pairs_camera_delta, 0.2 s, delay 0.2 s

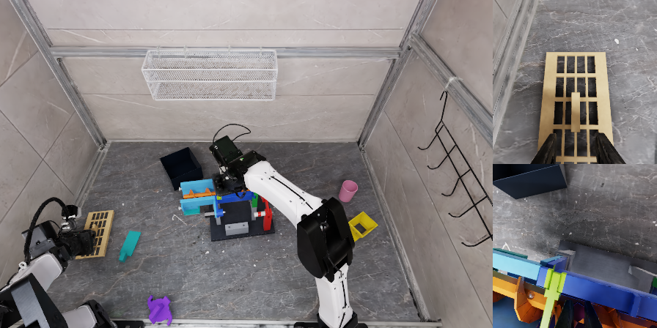R -67 73 869, -26 27 93, 93 -20 32, 11. L -510 229 868, -9 -7 99, 99 -10 8, 35. Camera 873, 0 -65 -76

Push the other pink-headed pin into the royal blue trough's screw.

R: position x=+2 y=+12 z=+3 rotation rx=-2.3 ry=+0.2 rz=-0.8 grip=-11 | L: position x=+0 y=+0 z=+0 grip=-1
